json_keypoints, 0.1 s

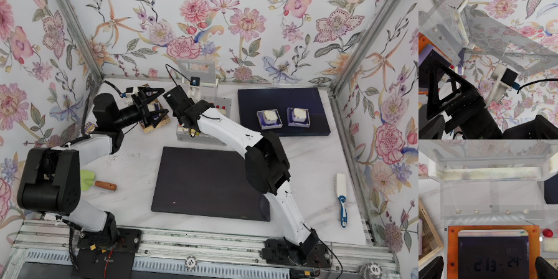R 457 65 158, 79 -2 -61, -6 -100 -4, 94. L 398 164 243, 60 -80 -3, 7 2 100, 93. Camera -149 -29 865, 55 4 -83, 7 -100 1
{"right": {"points": [362.5, 66.7, 231.4, 460.5, 121.5, 160.3, 454.1, 7.8, 155.4]}, "left": {"points": [326.6, 259.8, 246.8, 402.2, 164.6, 300.1, 394.7, 162.9, 186.9]}}

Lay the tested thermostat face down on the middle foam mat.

{"right": {"points": [362.0, 66.4, 230.0, 459.8, 120.4, 158.1, 452.8, 6.7, 153.6]}, "left": {"points": [322.9, 260.1, 255.0, 397.0, 165.0, 310.9, 394.3, 164.2, 197.0]}}
